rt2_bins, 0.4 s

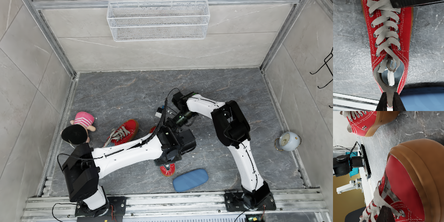R 284 46 57, -52 73 -44, 30 -32 -90, 1. L 161 36 113, 17 4 -98, 21 -98 -1, 10. Camera -102 36 900, 53 -1 -85, -3 -100 -1

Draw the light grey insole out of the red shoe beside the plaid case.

0 127 128 127 127 127 128 249 127 124 121 121 131 128 230
